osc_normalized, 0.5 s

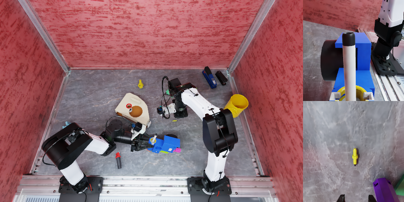R 344 -177 79, 3 -3 -100, 99 11 3, 20. L 175 -30 123, -15 -98 -12, -96 11 27, 36. Camera -83 -38 924, 52 1 -85, 1 -100 -1

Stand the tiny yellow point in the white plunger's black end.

[0.017, -0.014, -0.048, 0.002, 0.009, 0.000, 0.58, 0.005, 0.003, 0.001, 0.009, 0.034, 0.000, 1.00]
